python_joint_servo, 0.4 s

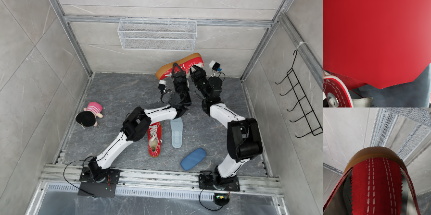R joints 14 96 59 49 -16 71, 486 -138 343, 84 49 21, 36 -23 -91, 8. L joints -51 147 118 77 -60 -63, 484 -65 322, 88 28 37, -43 17 89, 86. Camera -174 -27 938, 56 3 -83, 6 -100 0
right.servo_j([0.241, 1.674, 1.037, 0.853, -0.282, 1.245])
right.gripper.move(0.008)
left.servo_j([-0.894, 2.564, 2.055, 1.351, -1.045, -1.092])
left.gripper.move(0.086)

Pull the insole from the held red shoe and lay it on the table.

right.servo_j([0.238, 1.677, 1.034, 0.848, -0.294, 1.244])
right.gripper.move(0.006)
left.servo_j([-0.889, 2.562, 2.049, 1.347, -1.035, -1.101])
left.gripper.move(0.045)
